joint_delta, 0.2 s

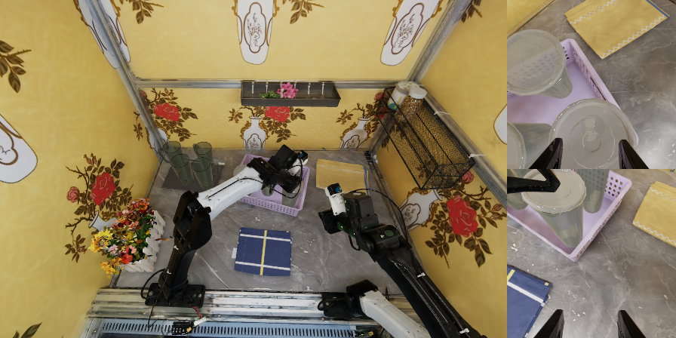R joints 20 49 46 -42 -1 1, 252 -214 197, 65 25 -72, 35 -94 -1, 46. L joints -47 120 113 -43 0 1, 388 -101 197, 44 -47 -77, -73 -69 -1, 46. Camera -120 16 883, 63 4 -78, 6 -100 -1

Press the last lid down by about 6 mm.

R500500500500500500499 L500532481471498502499
